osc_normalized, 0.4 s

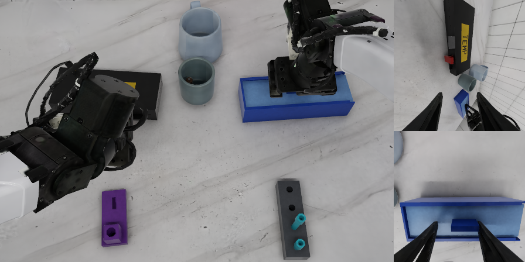R 451 -185 64, 30 2 -95, 6 -100 0, 69. L 344 131 131, 71 -6 -70, 70 -5 71, 60. Camera 10 -4 703, 47 1 -88, 0 -100 -1

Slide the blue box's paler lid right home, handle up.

[-0.011, -0.008, 0.276, 0.002, -0.006, 0.006, -0.48, 0.000, 0.000, 0.000, 0.000, 0.000, 0.000, -0.29]
